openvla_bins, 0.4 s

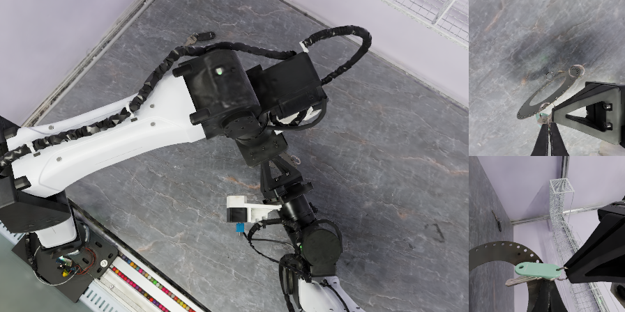R 59 -3 632, -43 -90 8, 20 -18 -96, 2. L 48 -27 599, 23 16 96, 42 87 -25, 1. Camera 769, 0 -27 -96

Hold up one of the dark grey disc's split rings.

128 128 129 128 128 128 0 128 128 128 128 128 128 0
